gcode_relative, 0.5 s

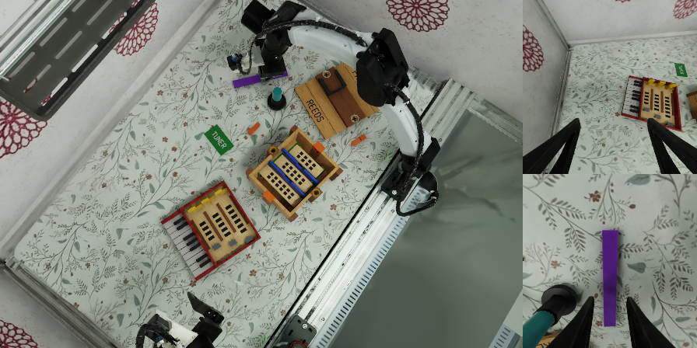R 498 -286 45, 16 15 -98, 76 -65 2, 41. L 270 330 227, 76 -7 -64, -10 -100 -1, 88. Camera 219 106 985, 11 -15 -98, -81 -59 0

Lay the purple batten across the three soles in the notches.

T1 G91 G1 X-0.2 Y0.4 Z-0.3 A-0.1 B0.1 C-0.1 S42.2
T2 G91 G1 X0.0 Y0.0 Z0.0 A0.0 B0.0 C0.0 S89.4
